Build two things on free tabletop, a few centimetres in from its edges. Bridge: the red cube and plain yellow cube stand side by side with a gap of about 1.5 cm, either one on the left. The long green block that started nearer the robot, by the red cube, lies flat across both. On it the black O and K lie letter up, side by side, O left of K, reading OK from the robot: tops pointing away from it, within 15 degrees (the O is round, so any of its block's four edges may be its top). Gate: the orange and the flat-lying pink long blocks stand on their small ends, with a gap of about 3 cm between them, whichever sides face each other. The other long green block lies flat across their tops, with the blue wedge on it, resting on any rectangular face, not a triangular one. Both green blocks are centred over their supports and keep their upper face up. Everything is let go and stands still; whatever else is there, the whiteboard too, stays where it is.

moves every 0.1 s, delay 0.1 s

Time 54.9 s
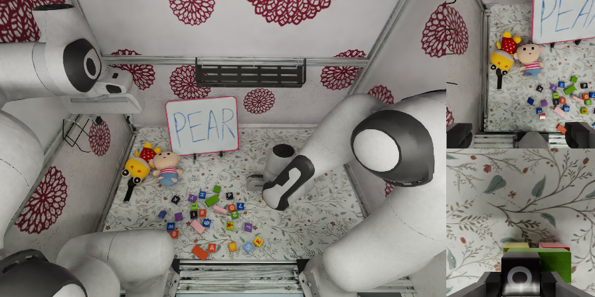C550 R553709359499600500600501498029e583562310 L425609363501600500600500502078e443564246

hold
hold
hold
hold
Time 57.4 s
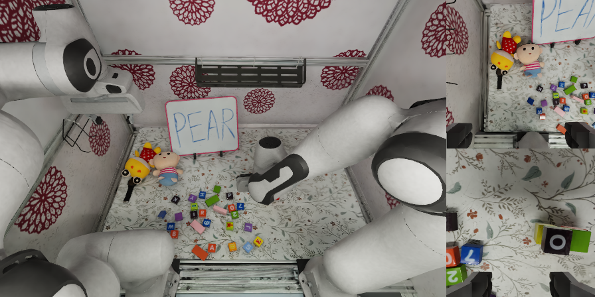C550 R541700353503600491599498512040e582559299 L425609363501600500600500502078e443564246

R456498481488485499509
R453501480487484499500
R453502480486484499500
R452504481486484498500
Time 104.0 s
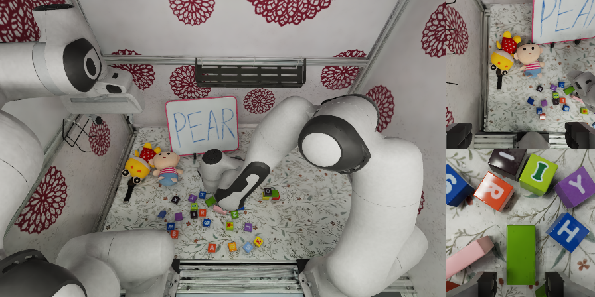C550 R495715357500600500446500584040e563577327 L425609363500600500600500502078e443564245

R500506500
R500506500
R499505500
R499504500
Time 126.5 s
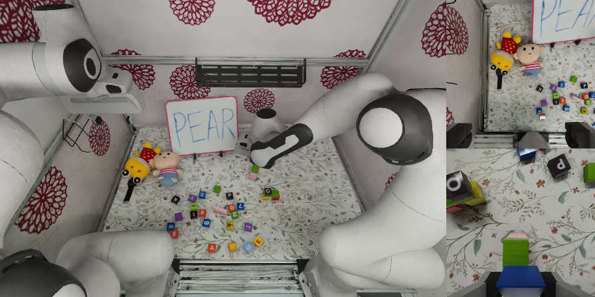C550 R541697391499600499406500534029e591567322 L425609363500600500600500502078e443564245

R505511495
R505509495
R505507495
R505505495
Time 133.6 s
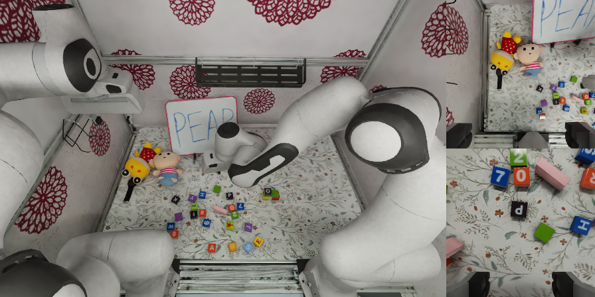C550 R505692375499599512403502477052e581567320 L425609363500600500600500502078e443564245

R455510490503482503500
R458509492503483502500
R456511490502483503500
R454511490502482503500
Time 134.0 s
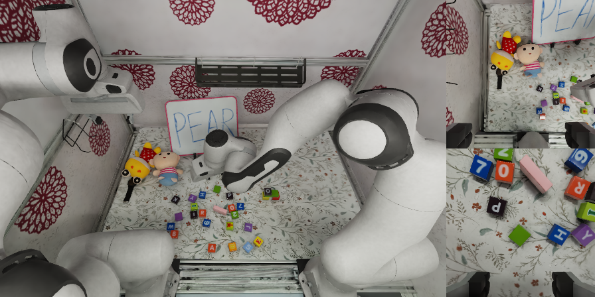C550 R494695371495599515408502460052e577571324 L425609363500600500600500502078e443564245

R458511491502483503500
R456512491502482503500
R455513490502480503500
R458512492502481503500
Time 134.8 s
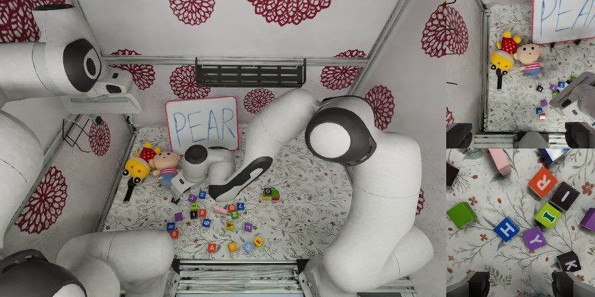C550 R471701362486597517426501432052e566580331 L425609363500600500600500502078e443564245

R453516491502479504500
R457515493502480504500
R460518494501481504500
R464518496501483504500
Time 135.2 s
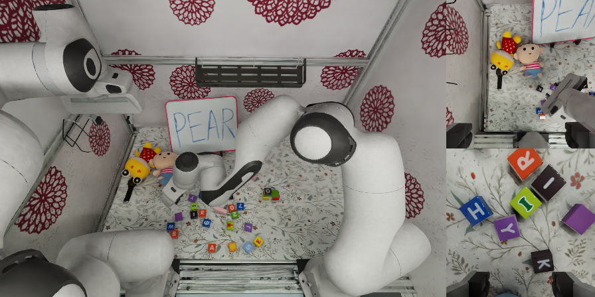C550 R460705358480597516440501420052e560587335 L425609363500600500600500502078e443564245

R469517497501485504500
R477517500501489503500
R483517502501492502500
R488515504500494502500
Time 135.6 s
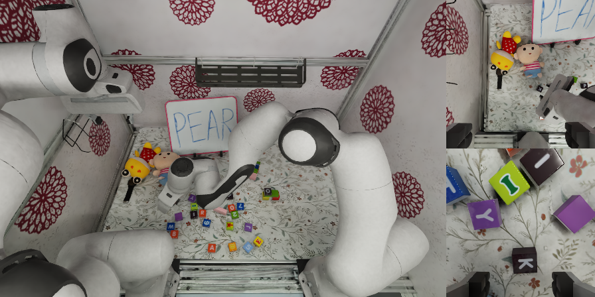C550 R454711356477596514449501414052e556593337 L425609363500600500600500502078e443564245

R490510504500495502500
R491508504500496502500
R492507504501496502500
R492506504501496502500
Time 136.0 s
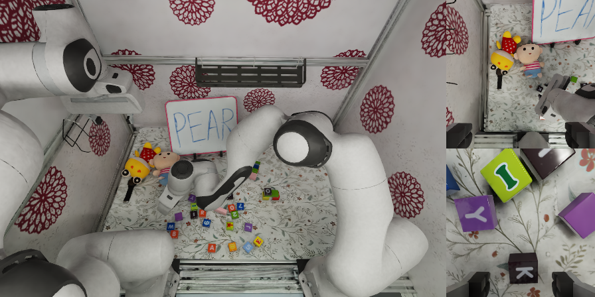C550 R453715356477596514451500413052e554596339 L425609363500600500600500502078e443564245

R492505503501497502500
R492505503500497502500
R492503503500498502500
R492502503
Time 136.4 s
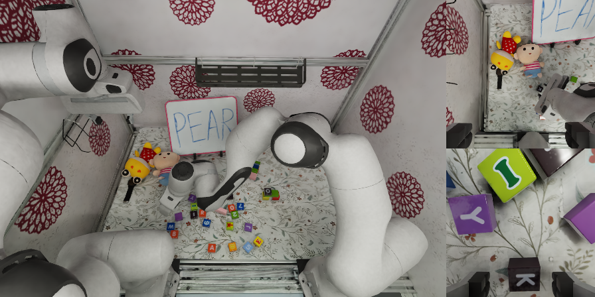C550 R453717356476596514452501412052e553597339 L425609363500600500600500502078e443564245

R492501503501498502500
R492499503501498502500
R492499502
R492498502
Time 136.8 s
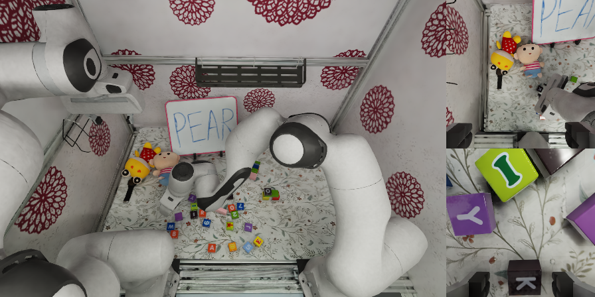C550 R453718356476596514452501412052e553598339 L425609363500600500600500502078e443564245

R493498502
R494498502
R496499502
R498500501
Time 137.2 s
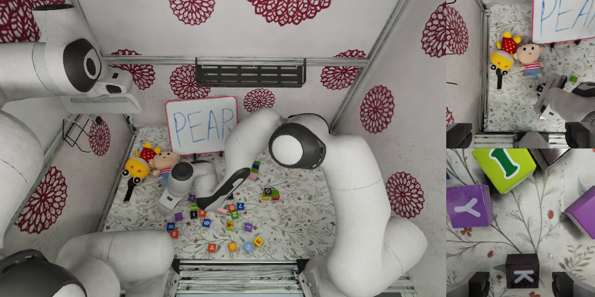C550 R451717356475596514452500412052e553598339 L425609363500600500600500502078e443564245

hold
hold
hold
hold
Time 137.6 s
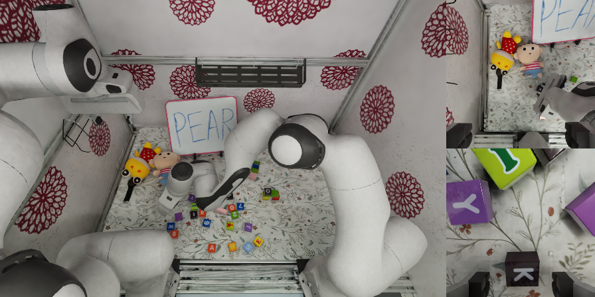C550 R451717357474596514453500412052e552599339 L425609363500600500600500502078e443564245

hold
R499500500
R497500500
R497500499
R498501499
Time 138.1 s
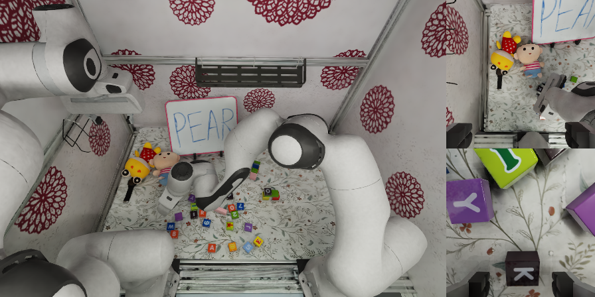C550 R451717357474596514453500412052e552599339 L425609363500600500600500502078e443564245

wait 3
R500502500
R500503500
R500505500
R499506500
R499507500
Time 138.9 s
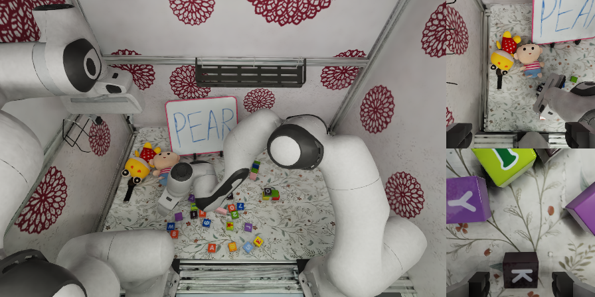C550 R450718356475596514453500412052e552600339 L425609363500600500600500502078e443564245

R499507500
R499506501
R499505501
R499503501
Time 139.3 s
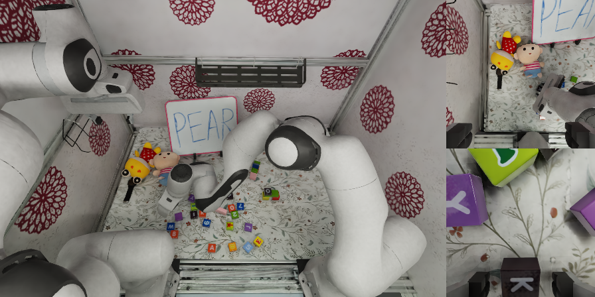C550 R450720356475596514454501411052e551601339 L425609363500600500600500502078e443564245

hold
hold
hold
hold
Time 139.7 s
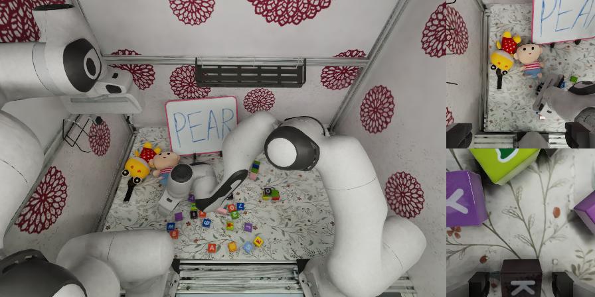C550 R450721357475596514454501411052e551601340 L425609363500600500600500502078e443564245

hold
hold
hold
R500500499499501500469
R500500499500501500469
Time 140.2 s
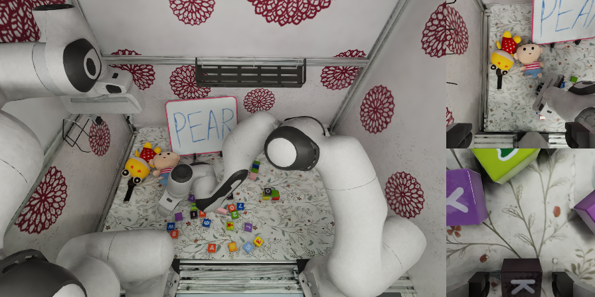C550 R450721357474596514454501411045e551602340 L425609363500600500600500502078e443564245

R500500499500501500483
R501500499500500500492
R501500500500500500492
R501500500500500500492
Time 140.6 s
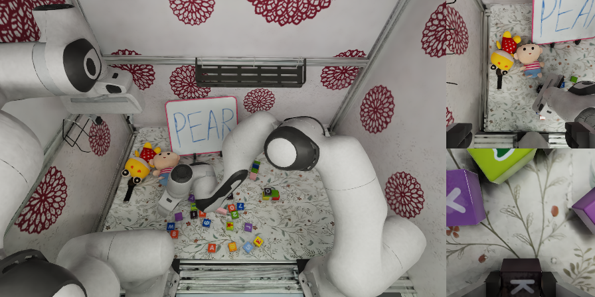C550 R450721356474596514453500412030e551601339 L425609363500600500600500502078e443564245

R502494500
R504489500500500499490
R504481500
R504474500
R508469500499503499490
R514469500499507498490
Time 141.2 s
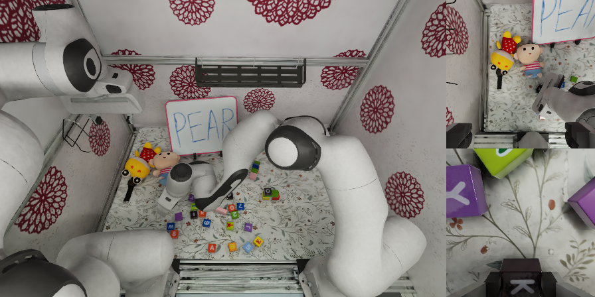C550 R449718357473595514453500412030e551600339 L425609363500600500600500502078e443564245

R525472499499513497490
R533476497499517496490
R541479496499521496490
R547481497499524496490
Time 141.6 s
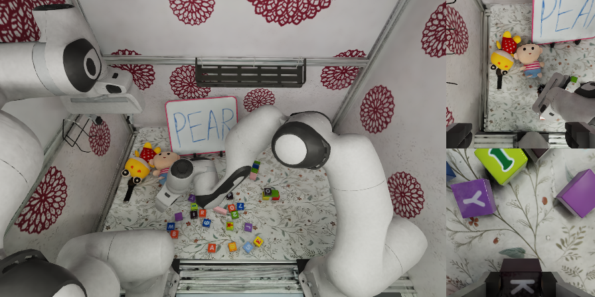C550 R451712358473595517443499418030e554595337 L425609363500600500600500502078e443564245

R551482499500527496490
R552483499500528497490
R552483498500529497490
R552484497501528498490
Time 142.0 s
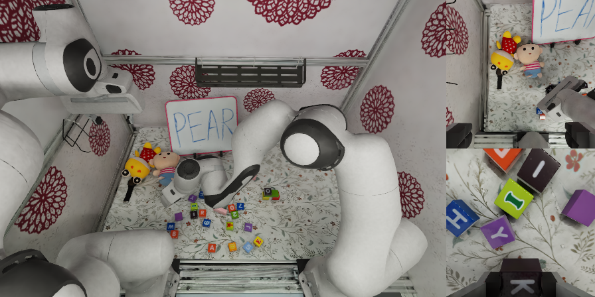C550 R462709359479596521424498435030e557587333 L425609363500600500600500502078e443564245

R552484497501528498490
R552483496501528498490
R552483496501528497490
R553483496501529497490
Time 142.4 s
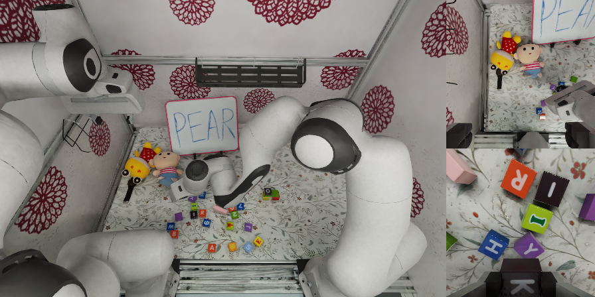C550 R474707359486596526409498458030e560580327 L425609363500600500600500502078e443564245

R554484496501529497490
R554484496500530497490
R555485496500530497490
R555485496500530496490
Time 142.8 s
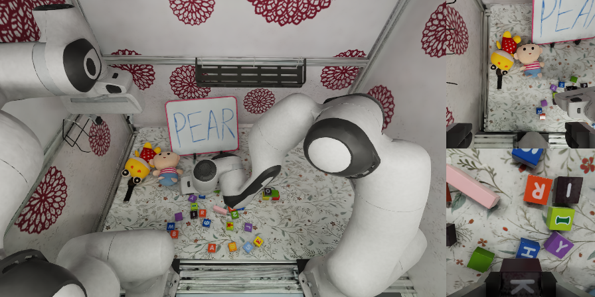C550 R485704360493596528401497485030e564574322 L425609363500600500600500502078e443564245

R555486496500529496490
R556487496500529497490
R556487496500529497490
R557488496500530497490
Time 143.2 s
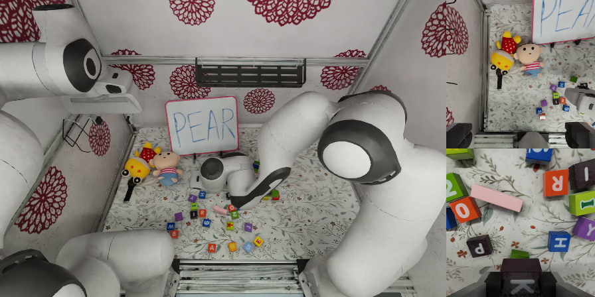C550 R497702360501596529401498513030e568569316 L425609363500600500600500502078e443564245

R556488496500530497490
R556488495500530497490
R555489495499529497490
R555489494499529497490
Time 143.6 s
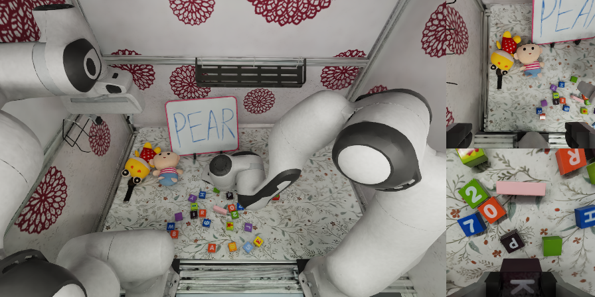C550 R510700361510596527409498541030e572565312 L425609363500600500600500502078e443564245

R555490494499529497490
R555490494499530497490
R555491493499530497490
R555491493499529498490
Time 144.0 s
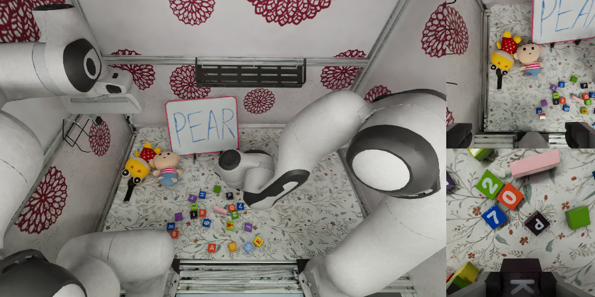C550 R522698362517596522424499565030e576563307 L425609363500600500600500502078e443564245

R554491492499529498490
R554492492499529498490
R554493491499529497490
R553493491499529498490
